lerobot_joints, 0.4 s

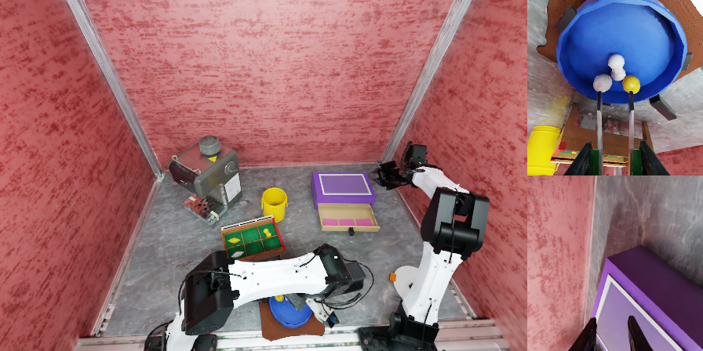R joints -19 121 96 -27 -27 61, 536 -412 134, 67 23 -71, -67 -24 -71, 23. L joints -78 116 99 -85 -20 57, 125 -14 120, 30 27 -91, -67 74 0, 38. Camera -99 62 803, 70 -1 -71, -4 -100 -2
{"right_j1.pos": -19.2, "right_j2.pos": 120.9, "right_j3.pos": 96.4, "right_j4.pos": -27.1, "right_j5.pos": -26.9, "right_j6.pos": 61.0, "right_grip.pos": 24, "left_j1.pos": -77.8, "left_j2.pos": 116.0, "left_j3.pos": 98.6, "left_j4.pos": -84.9, "left_j5.pos": -20.2, "left_j6.pos": 57.2, "left_grip.pos": 40}

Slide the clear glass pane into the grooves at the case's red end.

{"right_j1.pos": -19.2, "right_j2.pos": 120.9, "right_j3.pos": 96.4, "right_j4.pos": -27.1, "right_j5.pos": -26.9, "right_j6.pos": 61.0, "right_grip.pos": 25, "left_j1.pos": -78.4, "left_j2.pos": 117.4, "left_j3.pos": 96.1, "left_j4.pos": -81.6, "left_j5.pos": -20.5, "left_j6.pos": 55.9, "left_grip.pos": 39}
